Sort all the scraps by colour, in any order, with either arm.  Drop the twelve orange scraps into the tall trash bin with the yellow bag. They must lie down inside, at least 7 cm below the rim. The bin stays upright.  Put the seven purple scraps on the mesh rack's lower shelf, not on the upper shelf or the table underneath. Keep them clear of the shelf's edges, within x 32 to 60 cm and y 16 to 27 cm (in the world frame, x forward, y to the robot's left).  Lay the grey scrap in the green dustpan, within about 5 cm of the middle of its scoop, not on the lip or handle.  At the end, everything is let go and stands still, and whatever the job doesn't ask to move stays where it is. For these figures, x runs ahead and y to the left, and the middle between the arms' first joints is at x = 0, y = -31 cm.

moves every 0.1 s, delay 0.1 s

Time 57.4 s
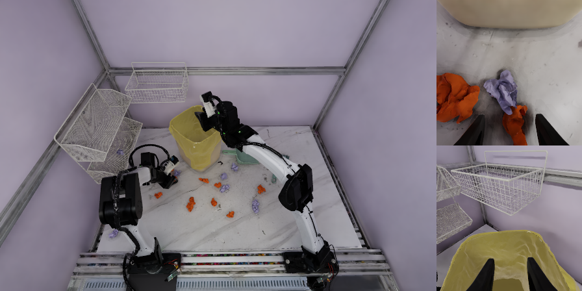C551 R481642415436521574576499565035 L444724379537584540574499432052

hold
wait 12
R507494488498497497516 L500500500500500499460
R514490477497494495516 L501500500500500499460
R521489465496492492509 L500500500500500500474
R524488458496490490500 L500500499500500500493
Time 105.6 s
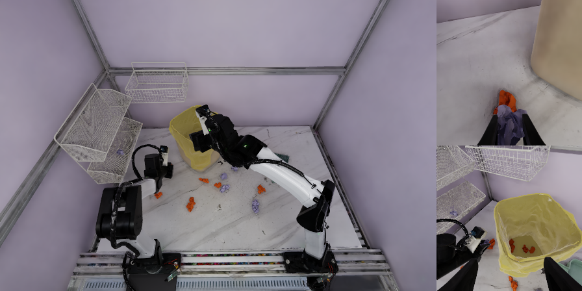C551 R483639380449545573583504556073 L437709391506564576598510484022

R505556472483510488500 L487493470480516523490
R504559474484510488500 L487490471482514524490
R503561476484509488500 L485486472483512525490
R501567478484509487500 L484485473484510526490
R500572478484509485500 L484484473484509527490
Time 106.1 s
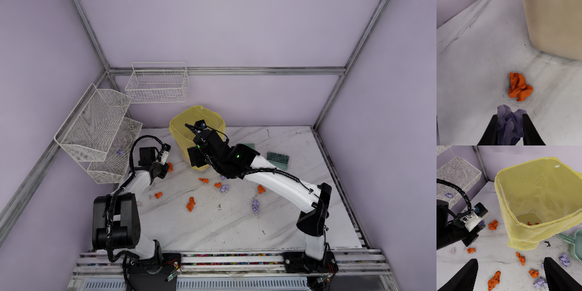C551 R483649368457559569587508548073 L432703385499578562588530463022

R499576478484508484500 L484484473484509527490
R500577477484508484500 L486482474484509527490
R502574476484508484500 L485481476485508527490
R503571475485508484500 L483479477485508528490
R504570474485508484500 L482478479485507528490
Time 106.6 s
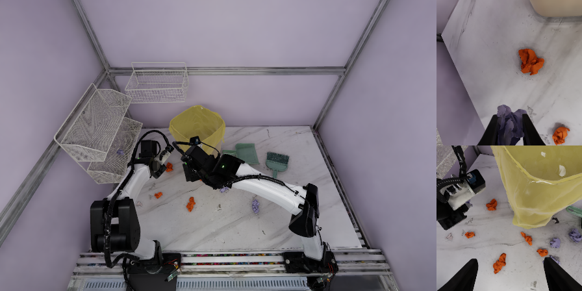C551 R479666360466572561591508541073 L427697380481584551571547448022

R505568474486508484500 L481477480485507528490
R505565474487508485500 L481476482484507528490
R505563474487508485500 L481478482483507529490
R505559476488507485500 L482479484483507529490
R505556477489506486500 L482481484482506529490
